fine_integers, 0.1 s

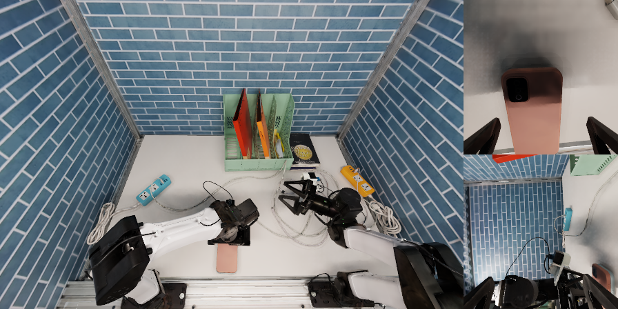R 279 -135 198, 42 91 0, -2 0 -100, 90. L 164 57 63, 9 -7 -99, -6 -100 6, 89. Camera -56 60 801, 64 -1 -77, -1 -100 1
27940,-13453,19758,-15437,3584,-3229,8961,16420,5722,6329,30719,-806,1488,8872

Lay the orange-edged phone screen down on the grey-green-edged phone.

27938,-13453,19763,-15439,3564,-3249,8966,15601,6688,10111,31400,-844,440,9000
